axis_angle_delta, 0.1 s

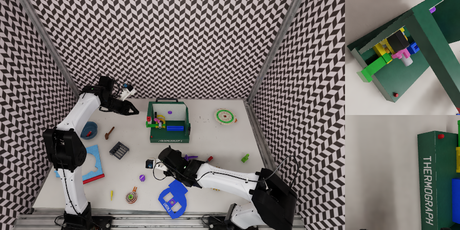R 254 -29 120, 65 32 -69, 74 -6 67, 54. L 457 133 207, 19 -70 -69, -54 -66 52, 20. Camera -109 -52 870, 64 0 -77, 0 -100 0

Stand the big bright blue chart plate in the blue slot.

right position: -4.6 -0.9 0.9; rotation: -0.43 0.61 0.66 15.1; gripper: 5.4
left position: 0.0 0.0 0.0; gripper: 2.0
